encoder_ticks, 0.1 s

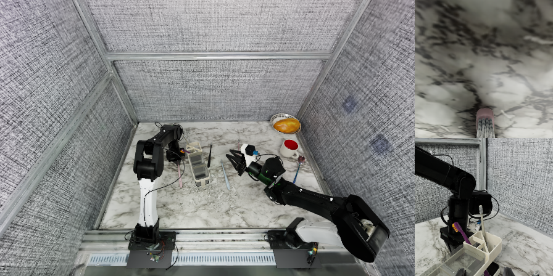R joints 35 72 27 47 -17 1, 289 -41 249, 61 79 5, 79 -61 0, 26. L joints -8 130 102 -71 3 -20, 390 235 14, -17 -4 -98, 21 -98 1, 6. Camera -127 57 853, 65 0 -76, -1 -100 -1
2451,2866,2358,2588,1851,2064,26,1956,3531,3205,1245,2085,1819,6

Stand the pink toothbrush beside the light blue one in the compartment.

2451,2866,2358,2588,1851,2064,26,1981,3478,3188,1206,2071,1842,0
